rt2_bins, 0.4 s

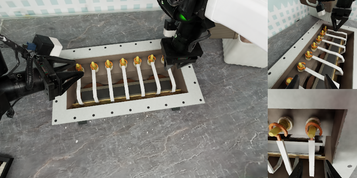R 383 -126 110, -5 8 -100, 8 -99 -8, 38. L 360 156 164, 48 -78 -39, -85 -53 1, 41. Camera 102 23 565, 42 -5 -91, -9 -100 1

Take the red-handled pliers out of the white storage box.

0 110 120 147 124 92 119 152 128 128 128 128 128 128 139
